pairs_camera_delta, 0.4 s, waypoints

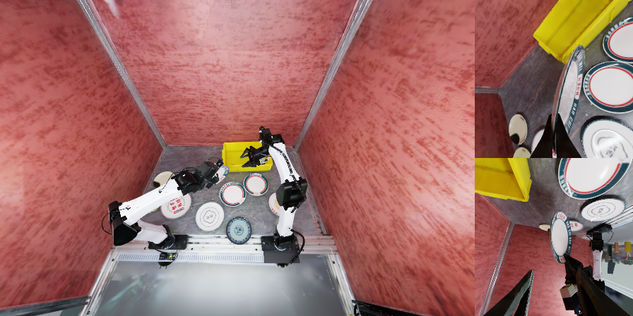R 32 20 803, -77 40 49, 14 86 -48, 53. L -152 87 787, 7 -12 99, 71 71 4, 5. Camera 924, 1 -63 -78

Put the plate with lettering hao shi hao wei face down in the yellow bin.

R: position x=-5 y=+9 z=+5 rotation rx=-5.4 ry=-1.3 rz=+1.2 grip=-1 | L: position x=+27 y=-12 z=-17 rotation rx=+0.8 ry=+8.6 rz=-2.1 grip=-5
